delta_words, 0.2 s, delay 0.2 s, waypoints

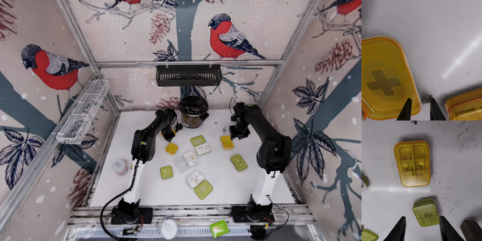R 328 763 501, 1 100 -2, 100 0 7, 42. L -96 871 567, 0 100 -1, 52 -1 -85, 21. Camera 887, -1 76 65, 100 1 0

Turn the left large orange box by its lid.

R up 1 tipaway 0 open 1 L right 1 down 1 near 2 tipaway 0 close 21
